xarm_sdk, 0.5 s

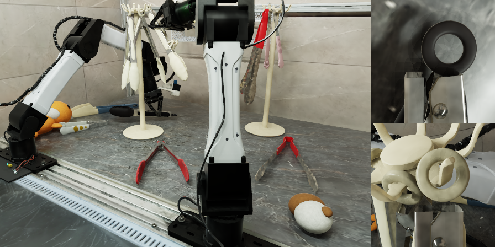R 341 84 359, 0 95 -30, 98 -6 -18, 25. L 465 190 31, 1 -31 -95, -68 -70 23, 35. Camera -374 -458 372, 80 49 -34, 53 -85 0
right.set_servo_cartesian([341.0, 83.5, 359.4, -149.7, -69.6, 57.9])
right.set_gripper_position(228)
left.set_servo_cartesian([464.9, 189.9, 31.0, 166.7, -12.7, -41.1])
left.set_gripper_position(313)

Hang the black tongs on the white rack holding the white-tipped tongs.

right.set_servo_cartesian([342.8, 92.2, 352.1, -151.0, -79.5, 71.7])
right.set_gripper_position(0)
left.set_servo_cartesian([411.7, 252.5, 200.8, 158.2, -31.0, -37.6])
left.set_gripper_position(4)
